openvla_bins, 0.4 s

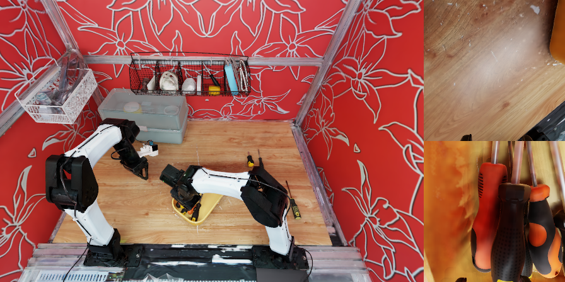R -118 249 825, -22 52 82, 77 61 -18, 37. L -285 143 821, 26 78 57, 76 20 -62, 35. Camera 850, 1 -66 -75

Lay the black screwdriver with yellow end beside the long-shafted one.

128 129 128 128 129 129 99 128 128 128 128 128 128 95
